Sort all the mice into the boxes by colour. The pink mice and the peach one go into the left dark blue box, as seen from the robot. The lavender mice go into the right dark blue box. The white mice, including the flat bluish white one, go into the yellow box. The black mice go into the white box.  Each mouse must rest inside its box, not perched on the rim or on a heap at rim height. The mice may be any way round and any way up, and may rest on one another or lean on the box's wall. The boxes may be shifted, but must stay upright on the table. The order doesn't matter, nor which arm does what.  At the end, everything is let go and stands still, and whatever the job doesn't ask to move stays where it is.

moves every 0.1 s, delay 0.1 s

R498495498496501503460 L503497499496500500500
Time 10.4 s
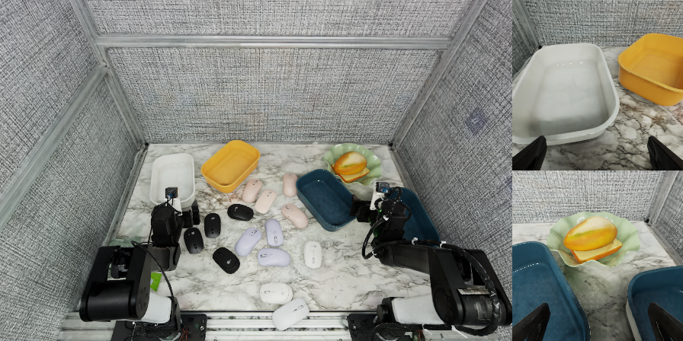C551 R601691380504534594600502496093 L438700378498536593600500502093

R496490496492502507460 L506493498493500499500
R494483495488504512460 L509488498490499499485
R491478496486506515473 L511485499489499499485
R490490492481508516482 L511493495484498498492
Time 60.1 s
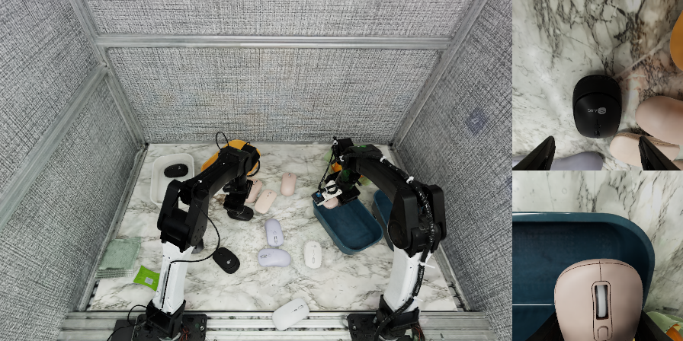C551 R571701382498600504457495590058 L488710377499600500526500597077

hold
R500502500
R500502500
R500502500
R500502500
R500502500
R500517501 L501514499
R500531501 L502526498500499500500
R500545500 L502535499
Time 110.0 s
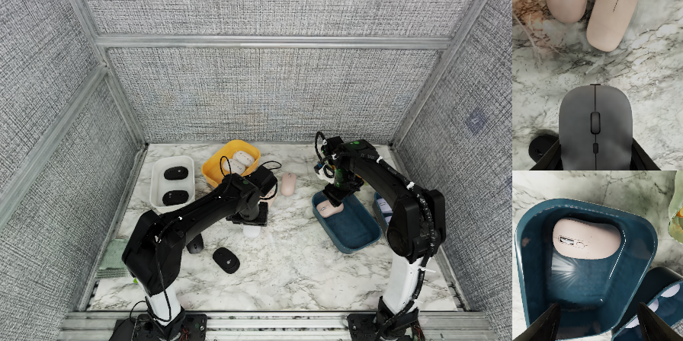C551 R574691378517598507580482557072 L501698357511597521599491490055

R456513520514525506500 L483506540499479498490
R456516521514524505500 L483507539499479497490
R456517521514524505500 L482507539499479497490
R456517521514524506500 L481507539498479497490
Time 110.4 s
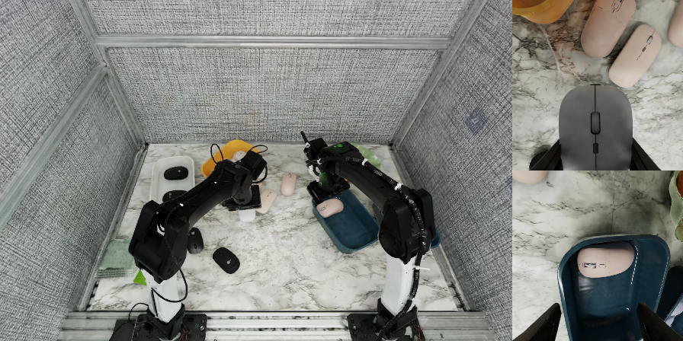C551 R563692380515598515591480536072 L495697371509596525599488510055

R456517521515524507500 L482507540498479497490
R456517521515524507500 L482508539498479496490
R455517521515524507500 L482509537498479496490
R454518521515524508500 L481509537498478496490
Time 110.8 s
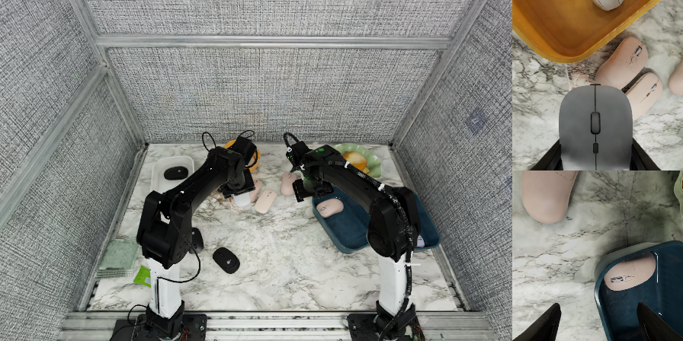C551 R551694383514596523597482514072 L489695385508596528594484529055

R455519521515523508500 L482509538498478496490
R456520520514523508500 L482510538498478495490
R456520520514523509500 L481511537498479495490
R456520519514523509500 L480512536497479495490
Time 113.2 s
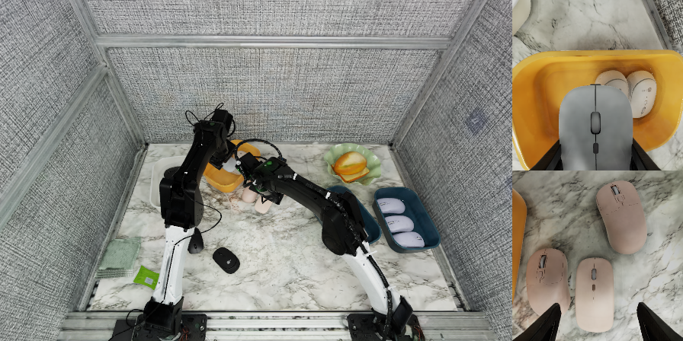C551 R518701391513587547587513453072 L471698421503593536560470574055

R492514503 L499517501497498499490
R494508503 L499514501
R496501503 L499508501
R499497503 L500502501
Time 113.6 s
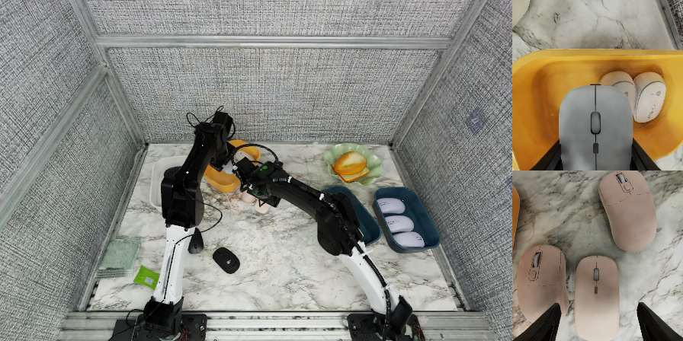C551 R516706392514587548587512453072 L471702421503594533558472576055

R500497502
R500498501
hold
hold
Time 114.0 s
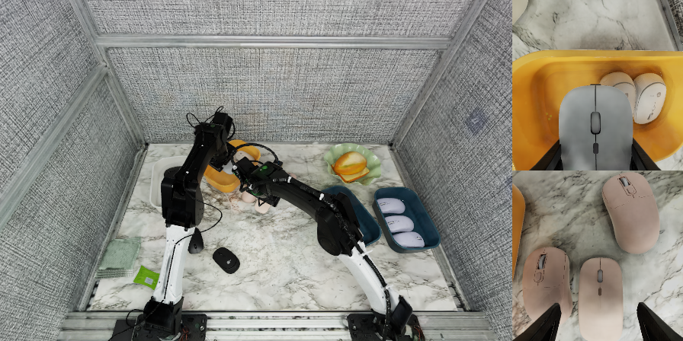C551 R515706392514586549587513453072 L471702421503594533558471576055

R502500499
R502500499
R502500499
R502500499
R502501499
R502501499
R502500499
R501501498
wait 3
R502512499
R503523498
R501524499
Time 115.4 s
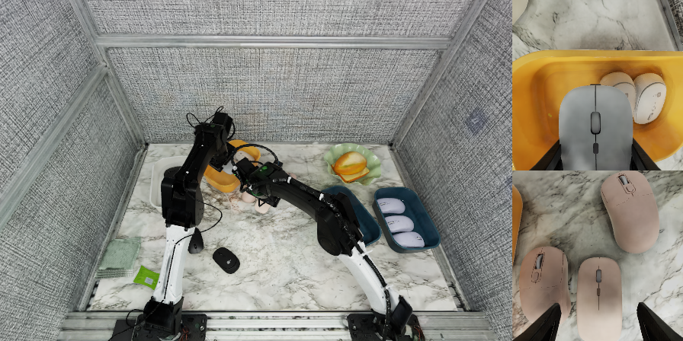C551 R516708391515587548587511453072 L471702421503594533558471576055

R496515503502500503500
R492507507504500505500
R494511504502500503500
R496510502 L500514499499500500490
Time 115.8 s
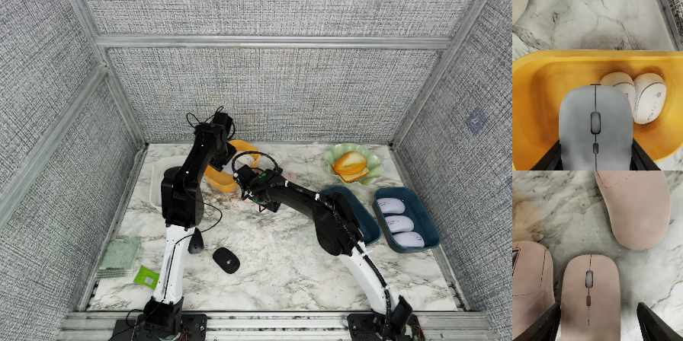C551 R517715391515586548587511453072 L471702421503594533558471576055

R496505503 L500529499498500501490
R496504503 L500538500
R496505502 L501532506503500500490
R497505501 L502515511506500499490
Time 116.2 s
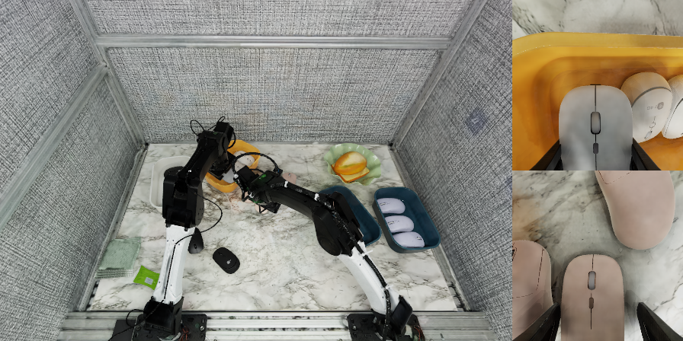C551 R517715391515586548587511453072 L470715418501597526558478578055

R497505501 L503499513508500499490
R498505501 L503488512507500499490
R498504500 L502488509505500499490
R499504500 L500487507504500499490
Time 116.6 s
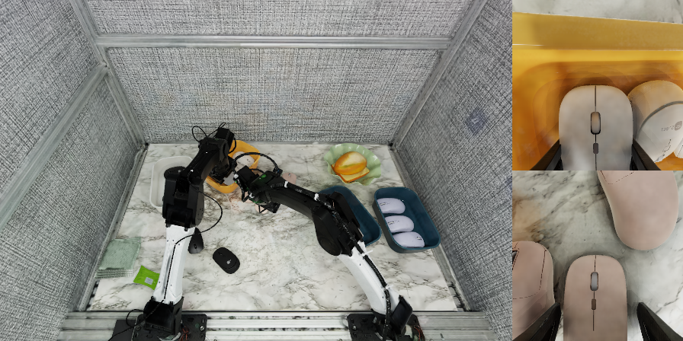C551 R516716392514586549587513453072 L471720419502596528558476578055

R499504499 L501487507504500499490
R500504499 L501487506504500499490
R500504499 L502488506504500499490
R500502499500500500464 L501487506504500499514
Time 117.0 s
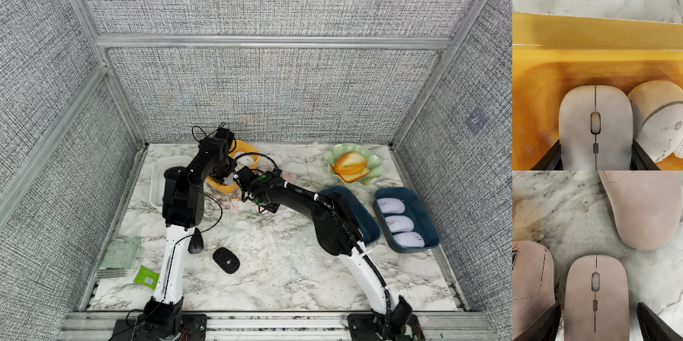C551 R516716392514586549587513453072 L471720419502596528558476578055

R500501499500500501464 L501487506504500499510
R500493499500500500482 L501481505503500499508
R500487500500500500481 L500480501
R500472499500500500481 L499472497
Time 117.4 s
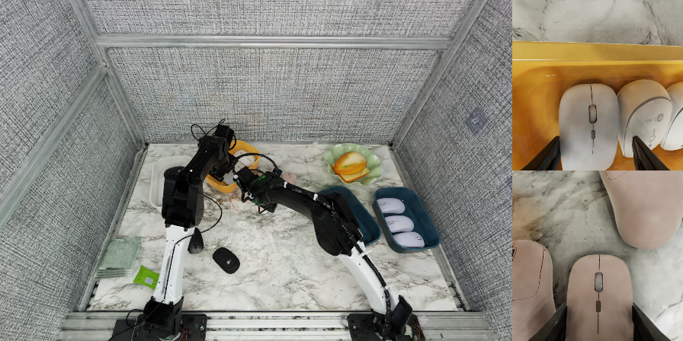C551 R516717392514586549587513453055 L471716422503594533558472577065

R500457500 L499467493497500501500
R499444501 L498460491499500500511
R501439501 L497466487499500501511
R504458497 L495492481494500502506
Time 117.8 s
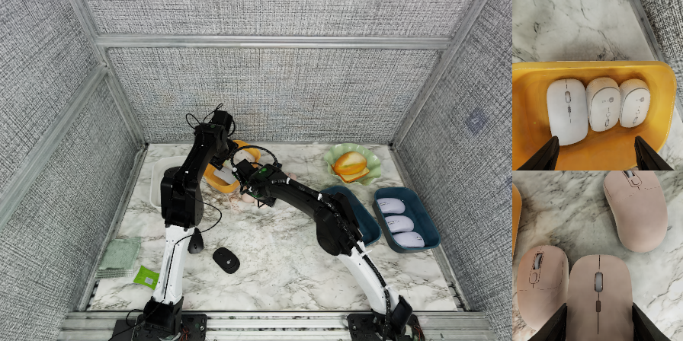C551 R515706393512586550587515453055 L472699426505591541557464574072

R507478495498500498490 L496502484493500502500
R509496493497500496490 L497507488494500502500
R507497495498500497490 L497508490494500502500
R504497497 L497509491495500501500
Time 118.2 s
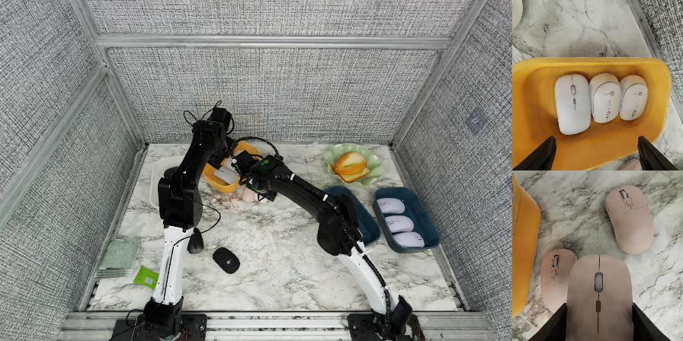C551 R515699392512586549587515453055 L472696424504591540557465574075

R503496498 L497509492495500501500
R502496499 L498510492495500501500
R501496500 L499509493496500501500
R500495501 L499508496497500501500
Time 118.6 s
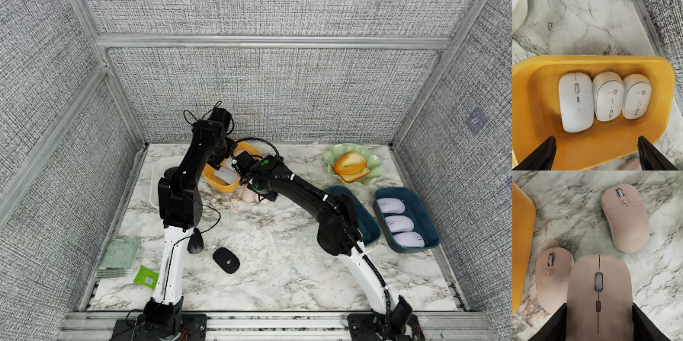C551 R516699391514587548587513453055 L471696422504592538557466575075

R500495502 L499507497
R500495502 L499504499
R499495502 L500504500
R499495502
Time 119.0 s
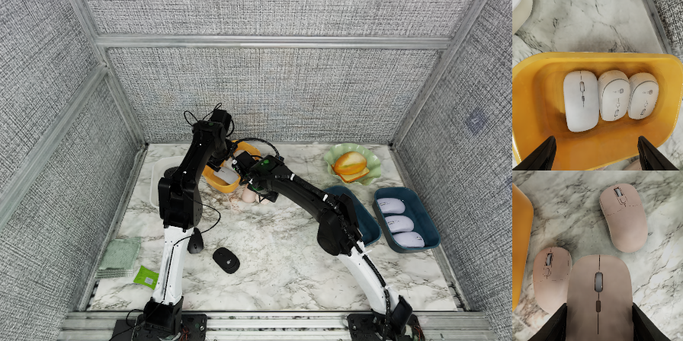C551 R516699391514587548587512453055 L471698421504593536557469576075

R499495502
R499495503
R499496502
R500497502
hold
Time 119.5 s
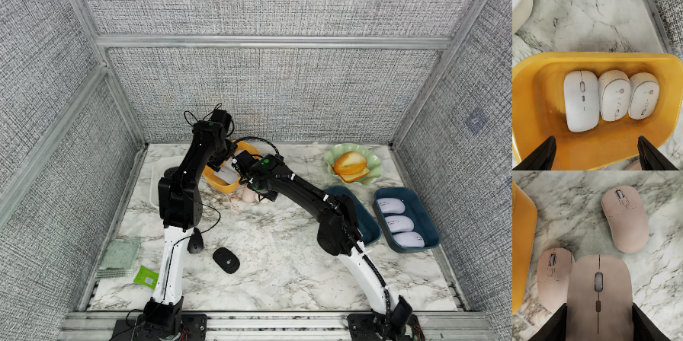C551 R516698392513587548587513453055 L471698421504593536557469576075

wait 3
R508497496499502499490 L501495493500501501500
R517495491497504499490 L502490485499502501500
R528490484495506498490 L502483472498502502500
R537482481495508499490 L504470466500503502500
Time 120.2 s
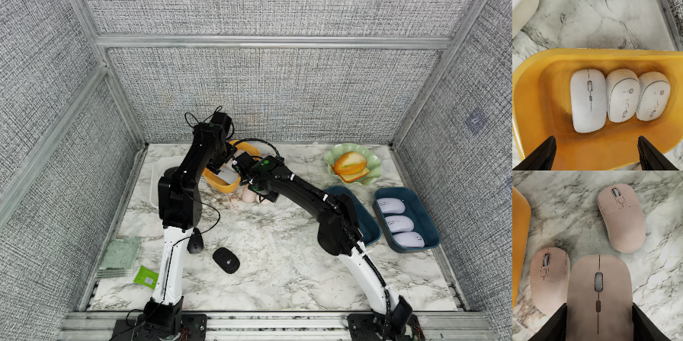C551 R518700390516587546587510452055 L470701418502595532558473577075

R541474481496510500490 L507469461502504502506
R541473479495510500490 L508475461502505503506
R540477478494511499490 L507488460501505503500
R540484475493510498490 L505497462500505503500
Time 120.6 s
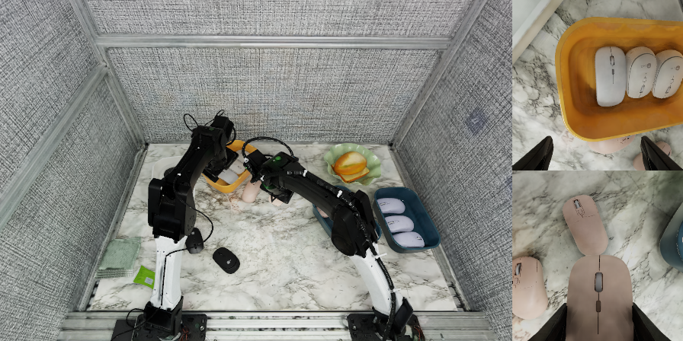C551 R529694386522588542583506445055 L472695404500596529561477575081

R542488472492510497490 L505501461500505503500
R543489471492511497490 L505499462500504503500
R543488472492511497490 L506497463501504502500
R543489472493511497490 L506497463501504502500
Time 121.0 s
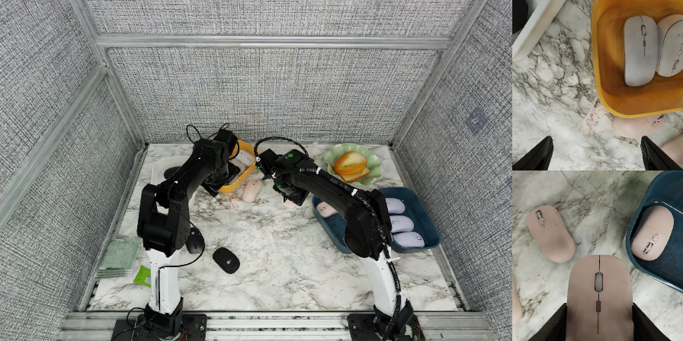C551 R541691380528589536578500437055 L473698390498597525566483573081

R543492471492511497490 L505499461500504502500
R543493470492511496490 L505500461500503503500
R543494471492511496490 L504501460500503503500
R543495470492511496490 L504502459499502502500
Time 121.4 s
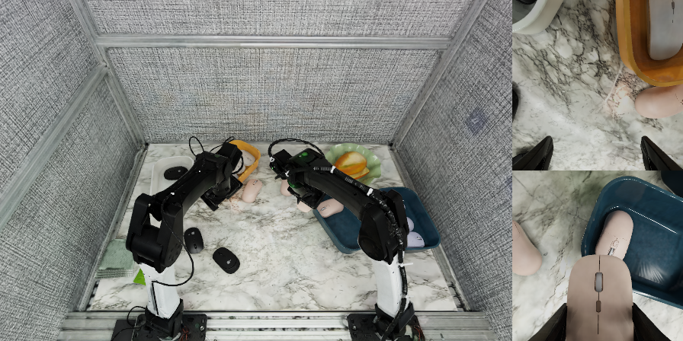C551 R554689374535589528571494430055 L475700377496597523571487569081

R544495469493511495490 L503503459499502502500
R544494469493511495490 L503503459499502502500
R544494469493511494490 L503504459498502503500
R545493470493511494490 L503504458498501503500
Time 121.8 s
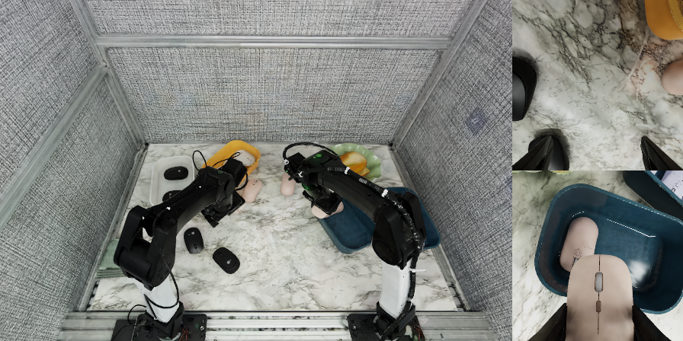C551 R566688367541589520563488424055 L476702363494598520575491566081

R545496470493510493490 L503505458497501503500
R545499469493510492490 L501506456497501503500
R540505471494509492490 L500507459497500502500
R534509475495508493490 L499508463497500502500
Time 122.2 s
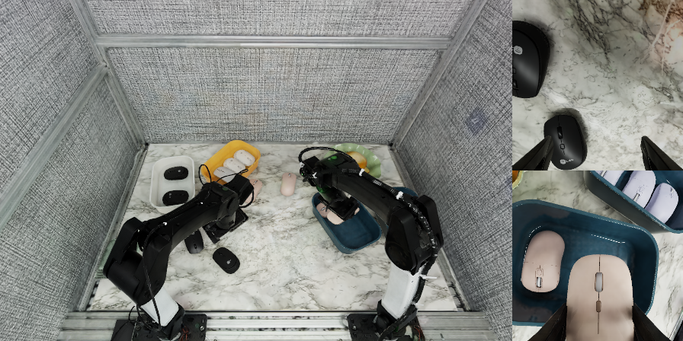C551 R579688361547587511555481418055 L478705350493598518578495562081

R528510480496506495490 L498507470497499502500
R518506487498505497490 L498504480
R514504489499504497490 L498504484
R512504490499503497490 L497504485499498501500
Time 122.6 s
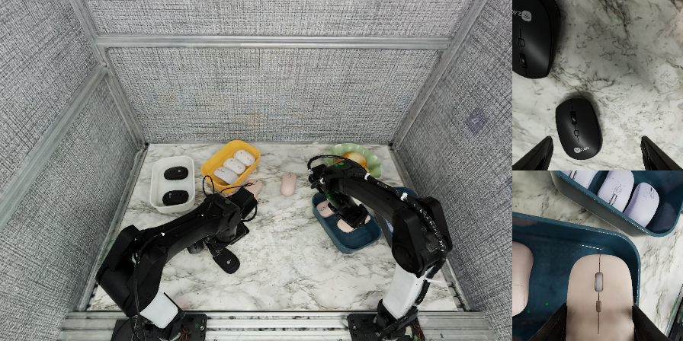C551 R586692356552585506549476416055 L479708341491598515579497561081

R513506488498503497490 L497505484499499502500
R513505489498504498490 L498504485
R512503490499503498490 L498503487
R511503490499503498490 L498502488499499501500
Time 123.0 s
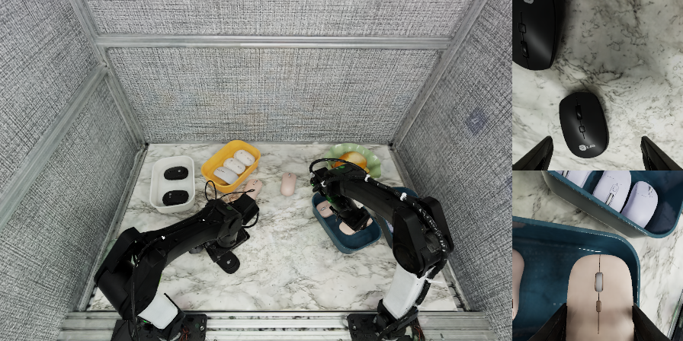C551 R588695355553585505548475416055 L479710338490598514579499561081

R510503489498503498490 L497502488
R510503490498503498490 L497502488
R509501490498503498490 L496502490
R508499491498502498490 L497500493
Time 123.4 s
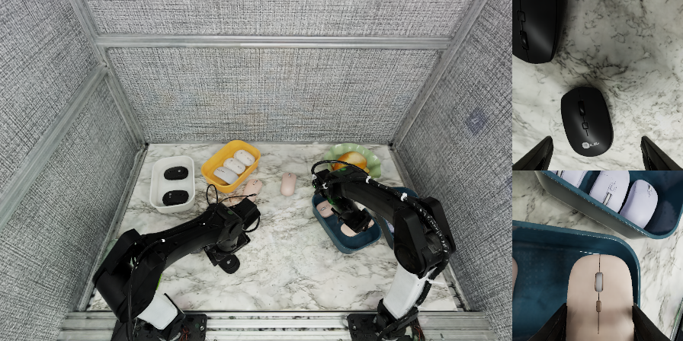C551 R590696355553584504547475415055 L479711335490599514580499560081

R506498491498502498490 L497499495
R506497491498502498490 L497499495
R506497491498502498490 L497499495
R506497490498502498490 L496499494
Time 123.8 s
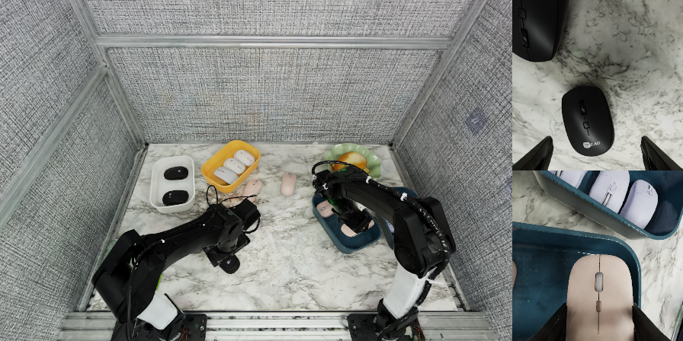C551 R590697355554584504546475415055 L479711335490599514579499561081

R506497491498502498490 L497499495
R505497492498501499490 L497500496
R503498495 L498500497
R502500496 L497500498
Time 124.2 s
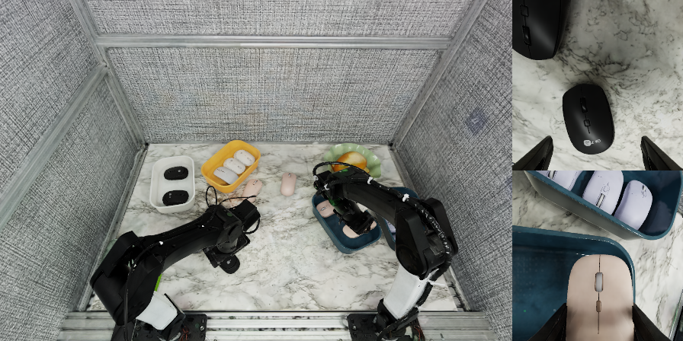C551 R591696353555584503545474414055 L479711335491598515579498561081

R500500498 L498500498
hold
hold
hold
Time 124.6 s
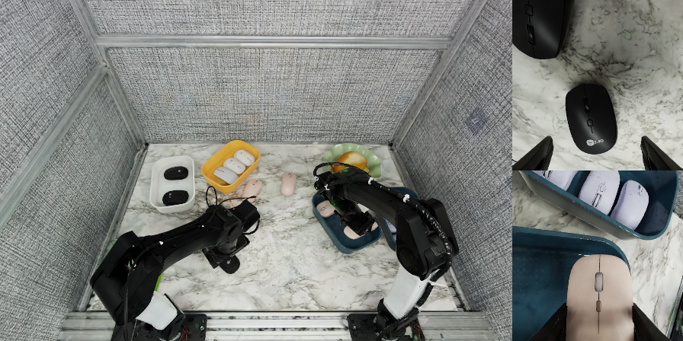C551 R592696352555583502545473415055 L479711334490599514579499562081

hold
R500515498500502500490
R501529495500504500490
R500537496500503500490 L498512497500492500500
R497538502 L497524494500484500500
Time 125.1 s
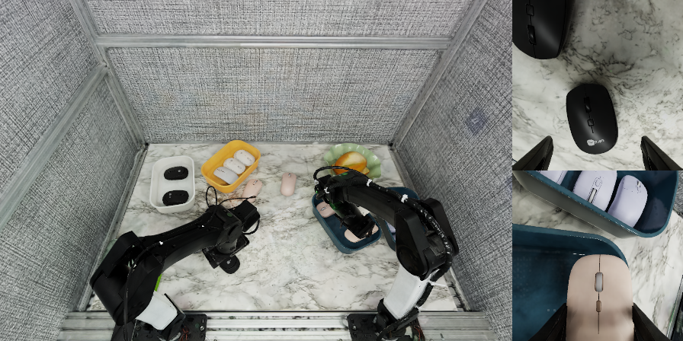C551 R593699350556583500543471414055 L479711334490599514578500562081

R495539507 L498533495500482500500
R495539507 L502535500501484499500
R495530506 L505526505502489499500
R495521506 L506515507502494498500
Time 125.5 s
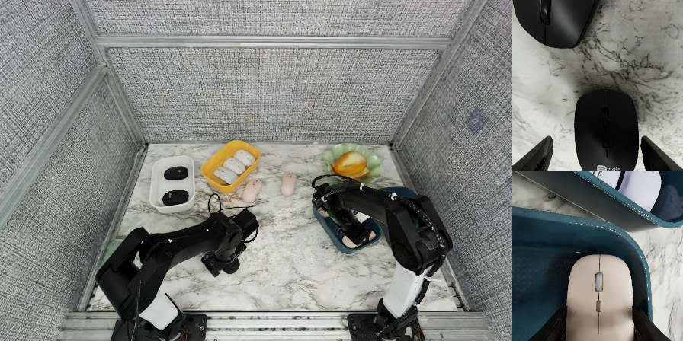C551 R593708349557582500542471414055 L476719331486598510569502573081

R495513506 L506506507502497498500
R496511504 L505504505
R497511502 L503504503
R497510501 L502504502
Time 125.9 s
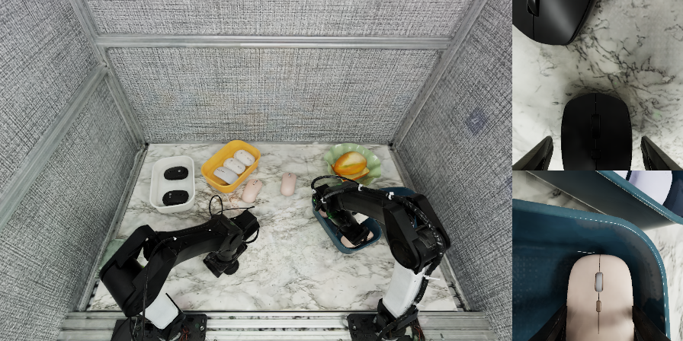C551 R593710351556583501542473413055 L477721332487598512566500575081

R497509500 L502504502
R498506500 L501502501
R498502499499501501514 L501501501500500500460
R499500499499501501509 L501500501500500500460
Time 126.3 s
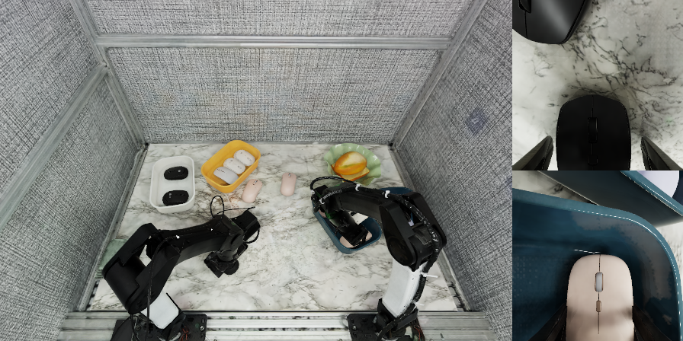C551 R592712351556583501542473413056 L477722332487598511566500575071

R499493499499501501508 L501493501500500500479
R499486499 L500487500500500500482
R499469499 L500472500500500500482
R498454500 L501458501500500499482
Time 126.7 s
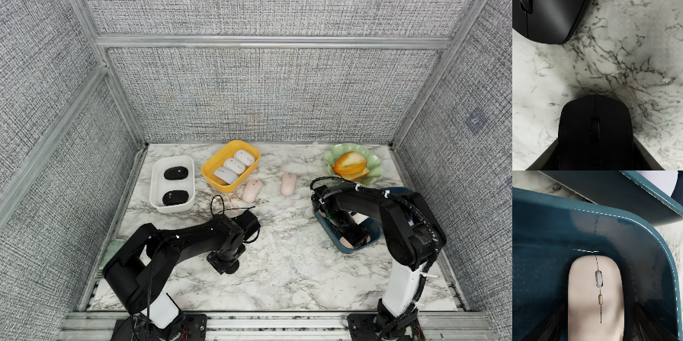C551 R592711351556583500542472414064 L477721332486598511566501575059

R499441500501500501511 L500447500
R500435497501500501511 L498444498
R502451493499500500506 L495461493
R503470491 L493479491497500503490
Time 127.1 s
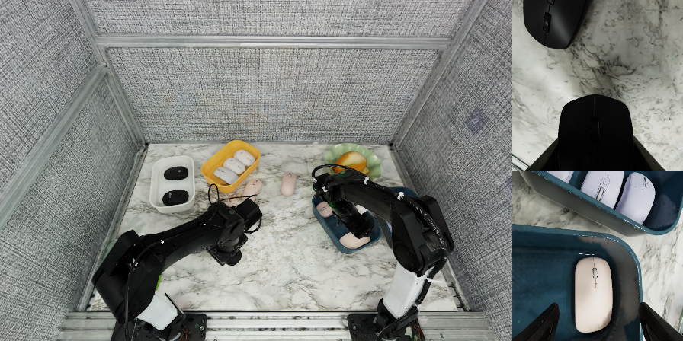C551 R591697353555584502542475413075 L480707335489598514566496575059

R504485490497500499500 L492492490497500503490
R503489494 L494494493
R501490497 L496494497
R501491498 L498494498
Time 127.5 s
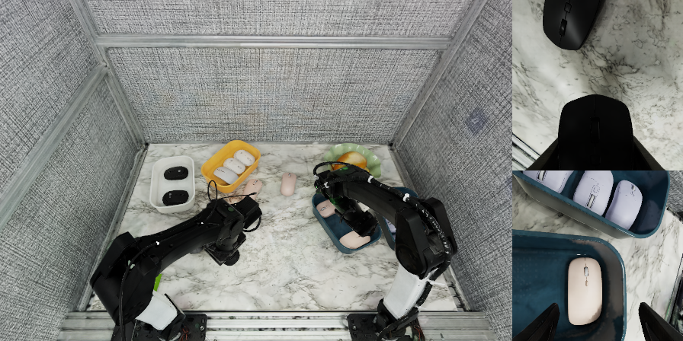C551 R592694351556583500541472414075 L478705333487598511565500576059

R500491499 L499494499
R500493500 L500495500
R499495501 L501496501
R499498501 L501497502
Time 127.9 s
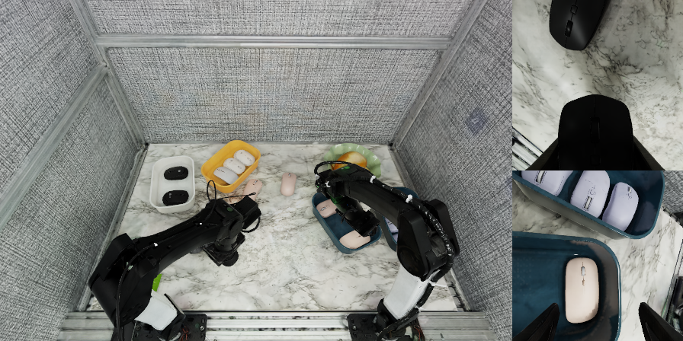C551 R592692351556583500542472413075 L477704332486598511565501576059

hold
hold
hold
hold
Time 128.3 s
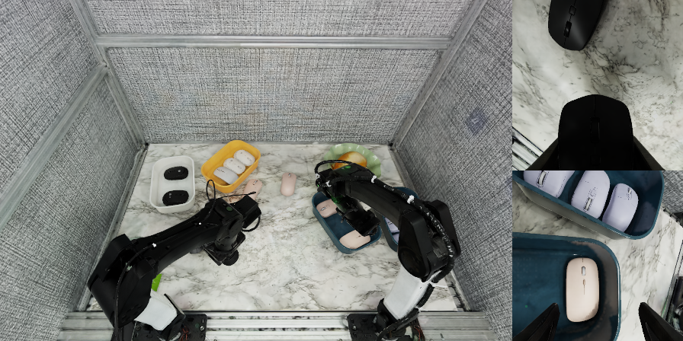C551 R592691351555583500542473413075 L478703332487598512565500576059

R491502505500498502500 L494500508501498500490
R483502510501495503500 L489500515501495500490
R472503516502492505500 L483499524502493500490
R463507519501489506500 L480498531503492500490
R459511521500487506505 L479500533503492500490
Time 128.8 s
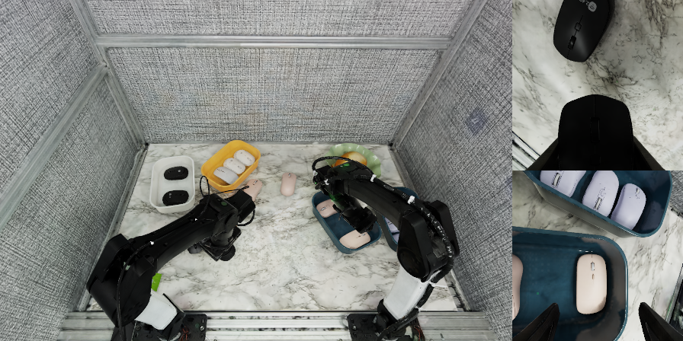C551 R588690354552585505545478414075 L474702337486598512559498581059

R458513523501487506505 L479502534503493500490
R458512523501487506500 L479502535503493500490
R457511524502486506500 L480502536503493500490
R457512524502486506500 L480501537504493500490
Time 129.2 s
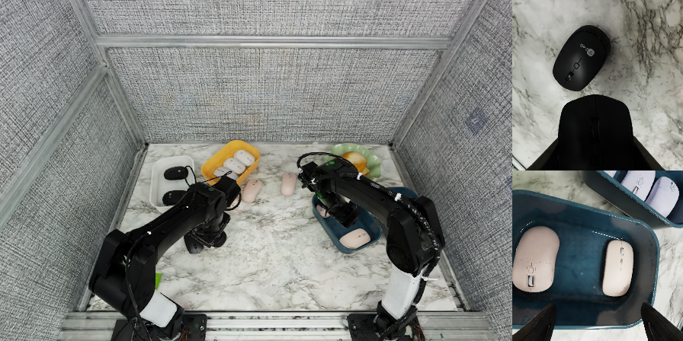C551 R576691360546588514556483419079 L466701346485598513549496587059

R457513524502486506500 L479502536504493500490
R457514524503486506500 L479502536504493500490
R456514525503486505500 L479502537504493500490
R455514525504485505500 L479502537504492500490
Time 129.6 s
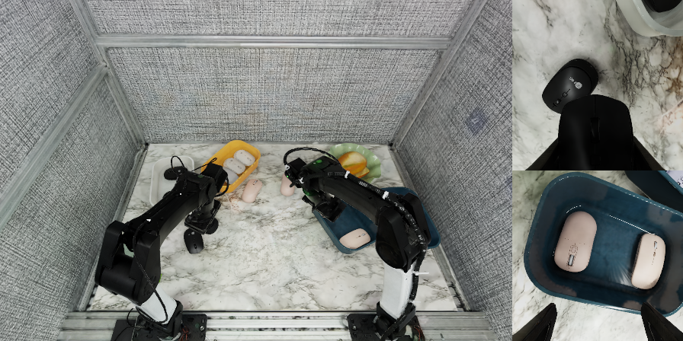C551 R564692367539589522567489426079 L458700356484598515538493592059

R455515526504485505500 L478502537504492500490
R455515525505485504500 L478503537504492500490
R455515526505485504500 L478503537503492500490
R454514527506485504500 L478503537503492500490
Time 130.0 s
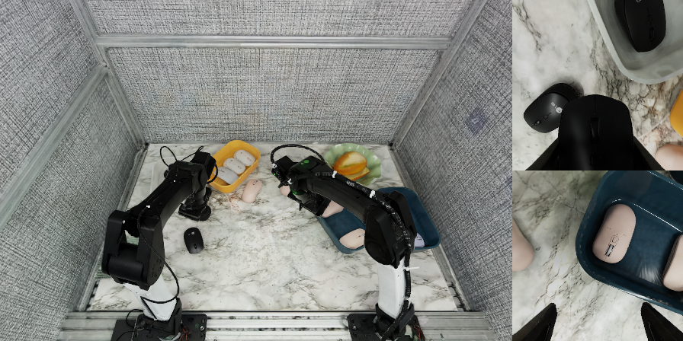C551 R552693373531590531576496435079 L450699367483597516527489596059

R454514527506485503500 L477503537504492500490
R454514527506485503500 L477504535504491499490
R453514527507485502500 L476504535504491499490
R453515527507485502500 L477504536504491499490
